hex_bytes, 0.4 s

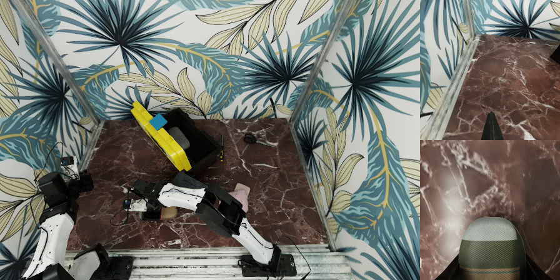R -253 898 280, -37 93 -2, -3 2 100, 57. L -497 744 392, -15 48 86, 98 0 18, 0. Camera 925, 0 80 60, 100 0 0

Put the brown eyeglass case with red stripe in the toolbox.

7357D946F75A88A86F830800800800800800800FFF
